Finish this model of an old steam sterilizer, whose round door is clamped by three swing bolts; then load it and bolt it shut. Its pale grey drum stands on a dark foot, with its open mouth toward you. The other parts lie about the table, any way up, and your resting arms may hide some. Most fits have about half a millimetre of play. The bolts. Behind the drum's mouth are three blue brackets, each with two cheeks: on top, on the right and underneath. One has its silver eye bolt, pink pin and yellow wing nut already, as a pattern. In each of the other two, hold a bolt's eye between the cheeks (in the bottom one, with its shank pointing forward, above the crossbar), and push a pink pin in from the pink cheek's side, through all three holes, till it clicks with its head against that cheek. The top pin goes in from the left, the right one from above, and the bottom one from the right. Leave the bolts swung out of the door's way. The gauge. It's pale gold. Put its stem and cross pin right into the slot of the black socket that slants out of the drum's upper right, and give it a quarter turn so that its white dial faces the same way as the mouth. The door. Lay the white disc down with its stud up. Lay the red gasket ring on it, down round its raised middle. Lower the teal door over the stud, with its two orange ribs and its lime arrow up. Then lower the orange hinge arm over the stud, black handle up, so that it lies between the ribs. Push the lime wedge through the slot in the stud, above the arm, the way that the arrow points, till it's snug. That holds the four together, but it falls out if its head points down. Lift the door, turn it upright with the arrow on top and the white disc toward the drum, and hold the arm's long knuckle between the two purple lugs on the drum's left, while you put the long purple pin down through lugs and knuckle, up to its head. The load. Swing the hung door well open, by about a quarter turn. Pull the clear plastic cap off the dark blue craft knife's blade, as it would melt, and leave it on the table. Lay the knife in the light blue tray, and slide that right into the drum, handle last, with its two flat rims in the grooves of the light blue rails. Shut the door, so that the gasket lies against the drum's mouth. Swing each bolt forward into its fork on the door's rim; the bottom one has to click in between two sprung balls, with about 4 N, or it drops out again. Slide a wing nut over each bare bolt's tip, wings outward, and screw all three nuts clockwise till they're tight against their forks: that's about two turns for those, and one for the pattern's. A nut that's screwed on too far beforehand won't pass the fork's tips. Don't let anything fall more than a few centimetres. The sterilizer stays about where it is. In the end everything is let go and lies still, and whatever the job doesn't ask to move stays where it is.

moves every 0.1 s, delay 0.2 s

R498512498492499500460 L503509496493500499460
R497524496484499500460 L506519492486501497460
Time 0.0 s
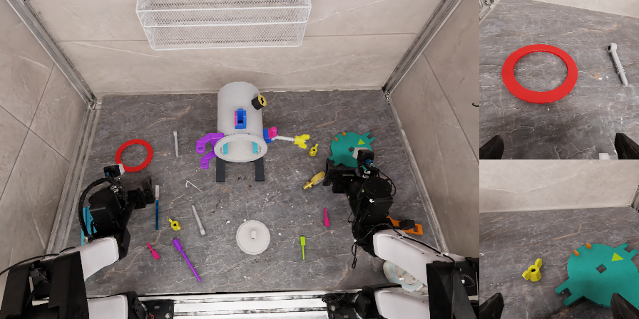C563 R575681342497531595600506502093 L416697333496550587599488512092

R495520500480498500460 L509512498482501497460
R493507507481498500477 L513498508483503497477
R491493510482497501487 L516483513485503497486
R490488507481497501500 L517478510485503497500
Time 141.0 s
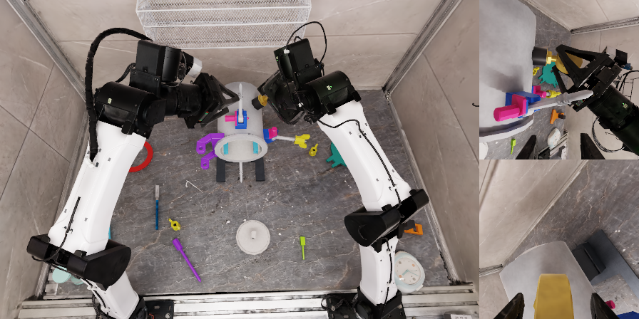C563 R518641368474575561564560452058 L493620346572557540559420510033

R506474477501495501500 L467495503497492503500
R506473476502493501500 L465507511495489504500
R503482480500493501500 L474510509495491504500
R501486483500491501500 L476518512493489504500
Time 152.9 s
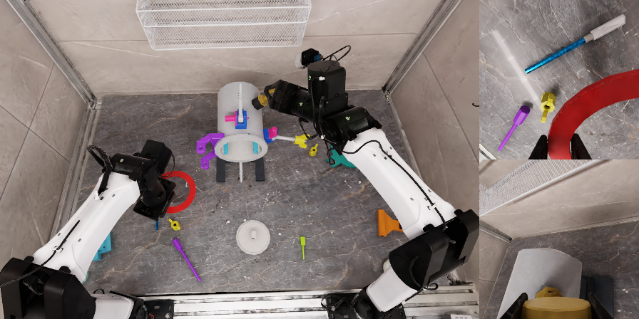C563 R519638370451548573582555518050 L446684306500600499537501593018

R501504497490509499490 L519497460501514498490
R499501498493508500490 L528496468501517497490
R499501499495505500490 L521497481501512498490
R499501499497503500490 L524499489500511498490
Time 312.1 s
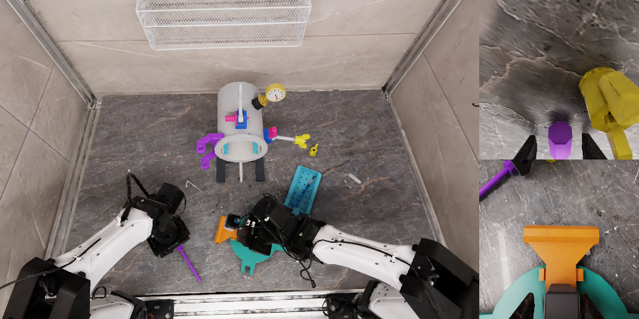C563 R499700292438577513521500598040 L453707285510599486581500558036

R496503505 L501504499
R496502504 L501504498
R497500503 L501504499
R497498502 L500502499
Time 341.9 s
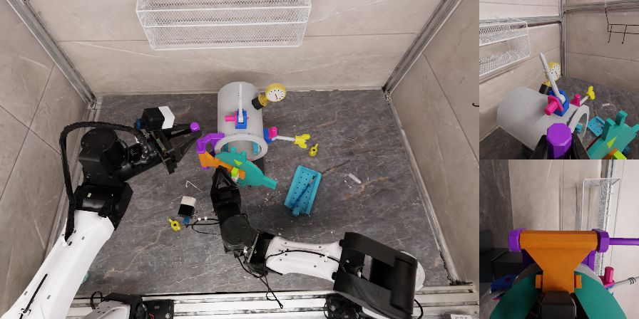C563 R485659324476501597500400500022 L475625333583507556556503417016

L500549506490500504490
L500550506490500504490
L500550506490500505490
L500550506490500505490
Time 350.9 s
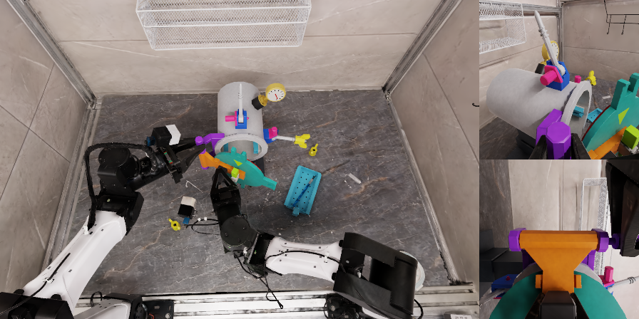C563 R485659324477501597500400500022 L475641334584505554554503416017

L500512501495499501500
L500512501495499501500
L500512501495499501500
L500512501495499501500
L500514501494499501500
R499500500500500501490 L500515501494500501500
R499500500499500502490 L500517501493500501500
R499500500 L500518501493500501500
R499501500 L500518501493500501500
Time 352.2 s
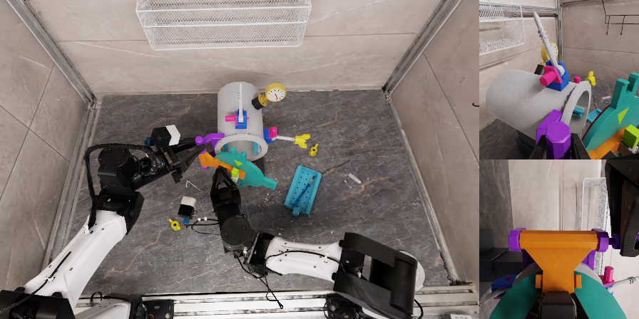C563 R485659324477501597500400500022 L475641334585505553553504415017

R499500500501500500490 L500517501493499502500
R499500500500500500490 L500517501493499502500
R499500500499500501490 L500517501493499502500
L500517501493499502500
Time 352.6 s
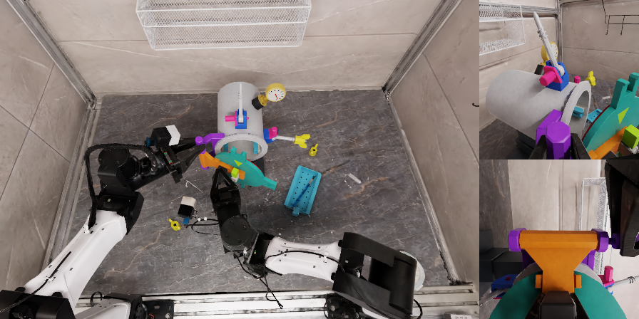C563 R485659324477500597500400500022 L475641334585505553553504415017

L500517501493499502500
L500517501493499502500
L500517501493499502500
L500517501493499502500
L500517501493499502500
L500517501493499502500
L500517501493499502500
L500517501493499502500
L500517501493499502500
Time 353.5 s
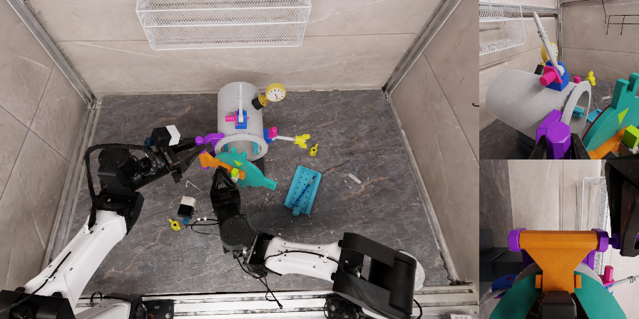C563 R485659324477500597500400500022 L475641334585505553553504415017

L500517501493499502500
L500517501493499502500
L500517501493499502500
L500517501493499502500
L500517501493499502500
L500518501493496501500
R500500499498499501490 L500519501493494501500
R500499499497499501490 L499519501492491501500
R500499499496499500490 L498519502492489501500
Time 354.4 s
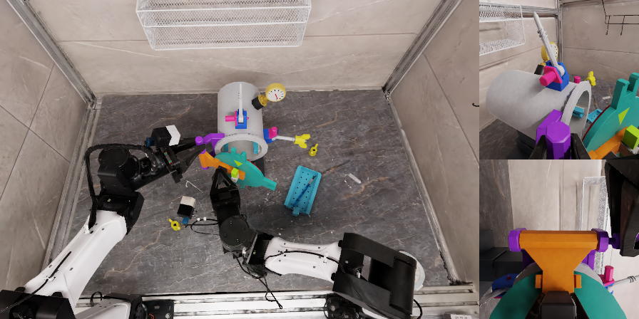C563 R485659323478501597500400501022 L475641334584504554553504416017

R501499499498499498490 L498519502491488501500
R501498499500499496490 L498519502491487501500
R501499500503499496490 L498519502491487502500
R501500501505499496490 L497519502491487501500
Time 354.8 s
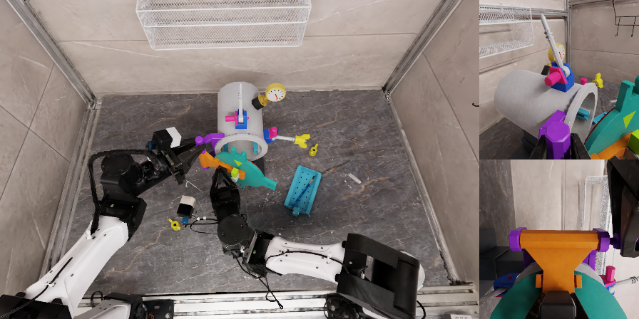C563 R485659324478503598500400503022 L475641334580503560560505420017

R500501501506499498490 L498519502491487501500
R500502501507499501490 L498519502490487501500
R499502501505499503490 L497519502490487501500
R499502500502498504490 L498519502490488501500
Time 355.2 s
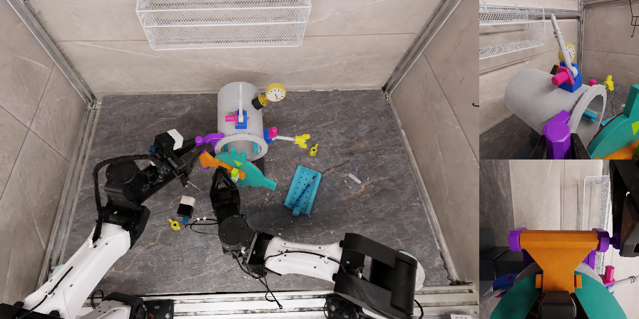C563 R485659324478501598500400501022 L475641334573502569569504427017

R500501500499498504490 L498519501491488501500
R500500499497498503490 L498519501491488501500
R501500499498498501490 L498519501491488501500
R501500500499498500490 L498519501491488501500
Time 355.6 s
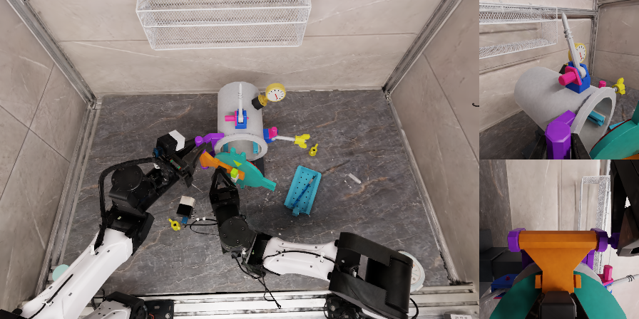C563 R485659324478500598500400500022 L475641334565502576576503435017

L498519500491491501500
L498519500491494501500
L498519500491497502500
L498519500491498502500
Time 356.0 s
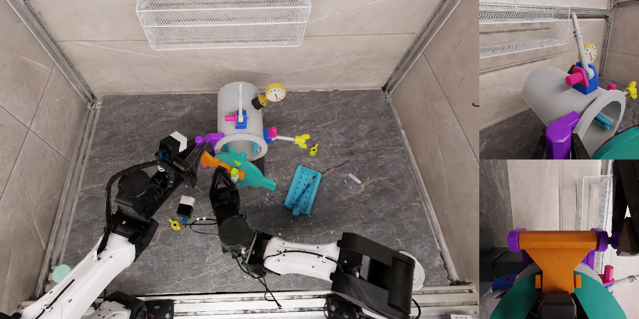C563 R485659324478500598501400501022 L475641334557502582582503443017

L499519500491498502500
L499518499491498501500
L499518500491498501500
L498518500492498502500
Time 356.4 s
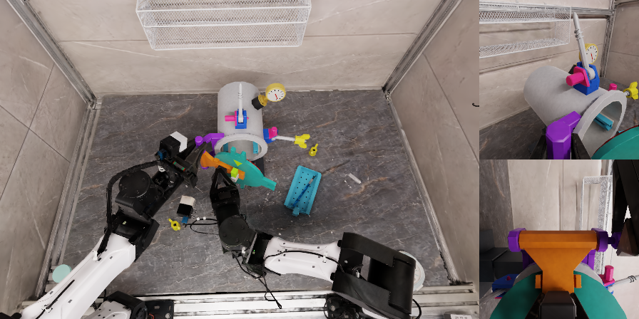C563 R485659324478501597501400501022 L475641334557502582582502443017

L499518499492498502500
L499518499492499502500
L499518499492499502500
L499518499492499502500
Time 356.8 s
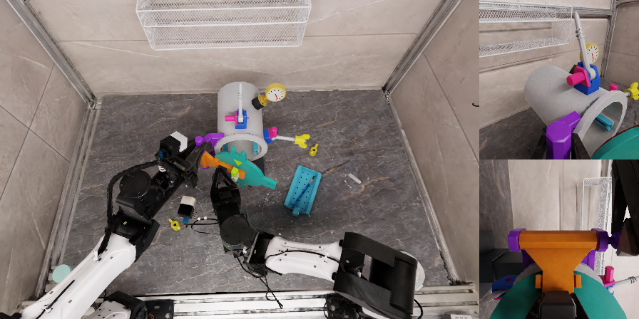C563 R485659324477501597501400501022 L475641334556502583583502444017

L500517499492500502500
L500517499493500502500
L500517499493500502500
L500516499493500502500
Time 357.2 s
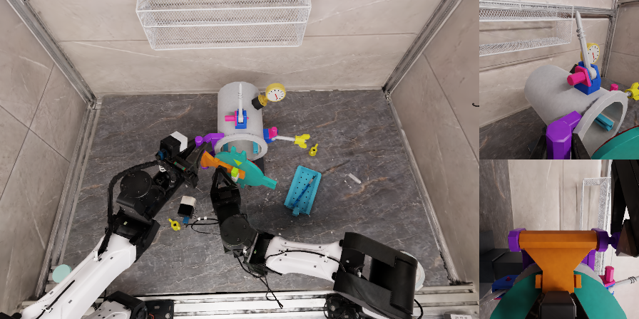C563 R485659324477501597501400501022 L475641334556503583583501444017

L500516499493500502500
L500516499494500502500
L500515499494500502500
L500515499494500502500
L500515499494500502500
L500515499494500502500
L500515499494500502500
L500515498494501502500
L500515499494501502500
L500515499494501502500
L500514498494501502500
L500514498494501502500
L500514499495501502500
L500514499495501502500
L500514499495501502500
L500513498495501502500
L500513498495501502500
L500513499495501502500
L500513499495501502500
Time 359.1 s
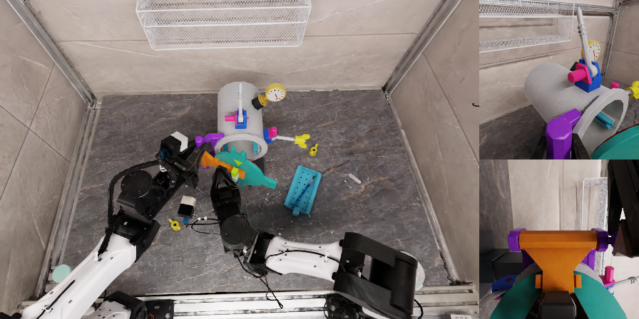C563 R485659324476501597501400501022 L475642334555504583583500445017

L500513499495501502500
L500512499495501502500
L500512499495501502500
L500512499495501502500
L500511499496501502500
L500511499496501502500
L500511499496501502500
L500510499496501501500
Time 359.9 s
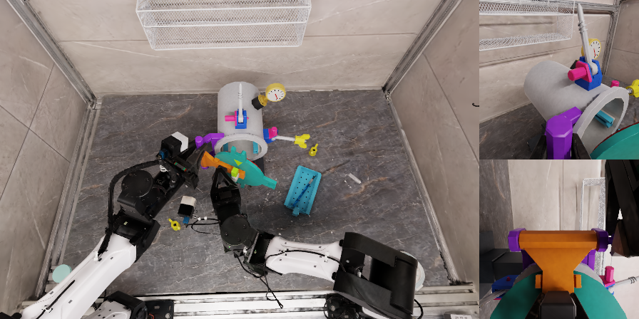C563 R485659324476501597501400501022 L475643334555505583583500445017

L500510499496501501500
L500509499496501501500
L500509499497501501500
L500509499497501501514
L500508499497501501511
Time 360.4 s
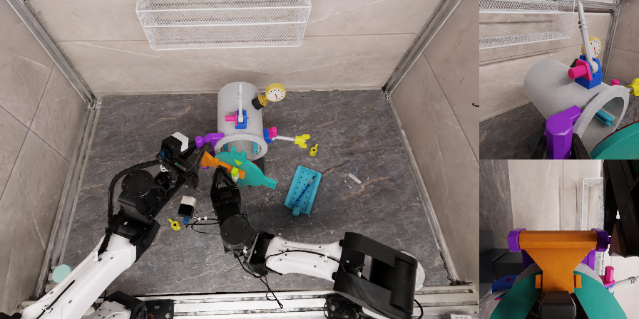C563 R485659324476501597501400501022 L475643334555506583583500445017

L502508498497501501505
L505508496497503501500
L504508496497503501500
L503507497497502501500
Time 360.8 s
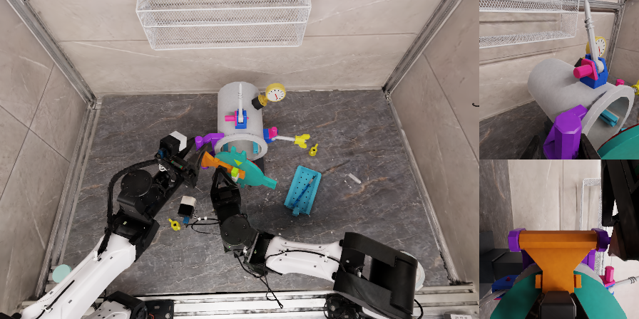C563 R485659324476501597501400501022 L474644335554506584584499446029

L504514496493503504500
L503521495488503506500
L502516493484503509500
L502512492482503511500
L501505490481503512500
L501498490483503512500
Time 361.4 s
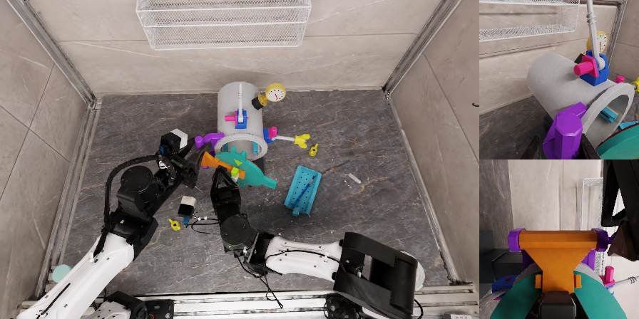C563 R485659324476501597501400501022 L474644335554514583584498446029

L501489490484502512500
L500481491487502512500
L502469496492502510500
L505450502499502506500
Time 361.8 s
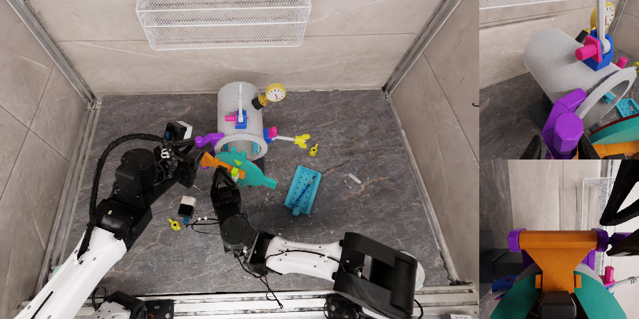C563 R485659324476501597501400501022 L473646333551539577584495446029

L509431509510503500500
L511428510516504495500
L513428511520504492500
L514433512521504491500
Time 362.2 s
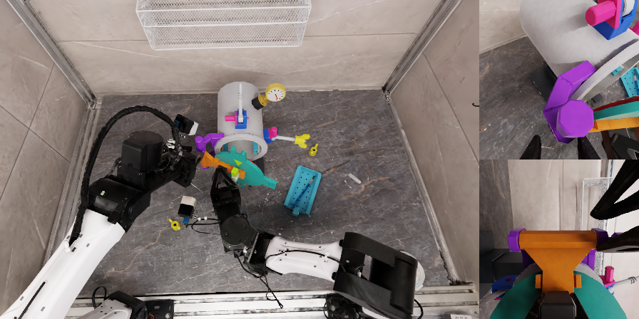C563 R485659324476501597501400501022 L471648331543561566585496448029

L515433514522504490500
L515433514523504490500
L515433515524504489500
L515432515524504489500
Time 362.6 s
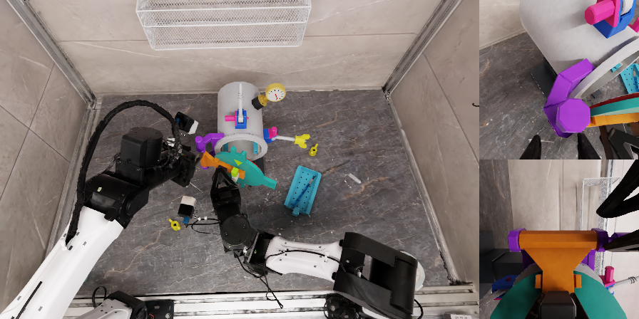C563 R485659324476501597501400501022 L470647330542564564585496448029

L516431516525504489500
L515435515524503489500
L513445513521503490500
L509457511517502492500
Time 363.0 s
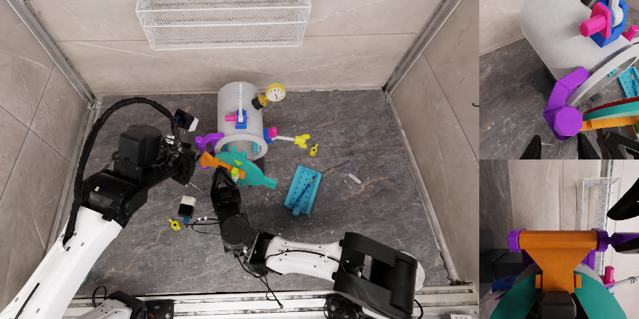C563 R485659324476501597501400501022 L472643331543561566585497447029

L506466510514501493500
L505473510512500495500
L504480509509500496500
L502486507507500497500
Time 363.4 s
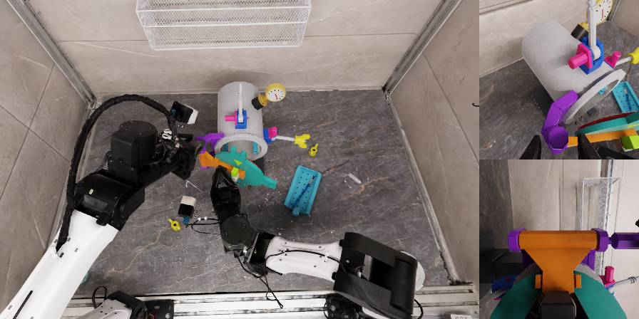C563 R485659324476501597501400501022 L474635332548552571584498445029

L502490505505500498500
L501494504503500499500
L500498502
hold
